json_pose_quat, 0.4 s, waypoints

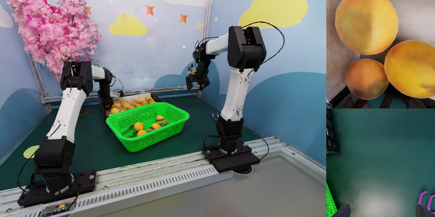R 359 -326 183, 42 0 -91, 0 -100 0, 74. L 566 201 56, 41 11 -90, -86 -28 -43, 66. Camera -402 90 432, 88 -26 -40, -28 -96 0
{"right": {"position": [0.359, -0.326, 0.183], "rotation": [0.000, 0.977, 0.000, 0.214], "gripper": 0.074}, "left": {"position": [0.566, 0.201, 0.056], "rotation": [0.171, -0.790, 0.573, -0.136], "gripper": 0.066}}

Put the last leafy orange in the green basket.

{"right": {"rotation": [0.000, 0.977, 0.001, 0.214], "gripper": 0.075}, "left": {"position": [0.511, 0.203, 0.136], "rotation": [0.145, -0.853, 0.468, -0.181], "gripper": 0.075}}
